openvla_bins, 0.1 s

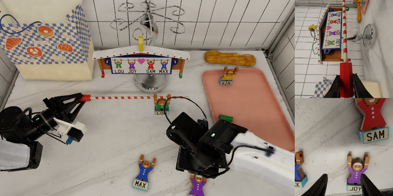R 133 200 635, -1 45 89, 97 20 -10, 56. L -210 4 669, 74 -56 38, 3 59 81, 20. Camera 714, 1 -56 -83

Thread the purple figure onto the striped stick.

130 131 128 121 128 130 157 128 128 128 128 128 128 0
